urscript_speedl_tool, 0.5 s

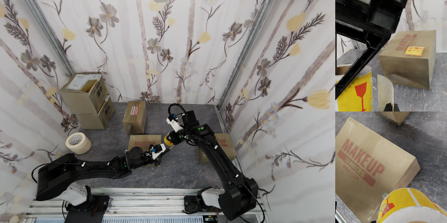R 33 649 386, -59 75 29, 73 34 60, 19. L 24 675 324, 90 10 42, 40 18 -90, 0. Camera 883, 2 75 67, 100 -3 0

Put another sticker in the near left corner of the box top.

speedl(in_tool([0.054, 0.115, -0.027, -0.28, 0.09, 0.31]), a=5) # right
rq_move(255) # right
speedl(in_tool([-0.003, -0.014, -0.060, 0.07, -0.12, -0.32]), a=5) # left
rq_move(255) # left
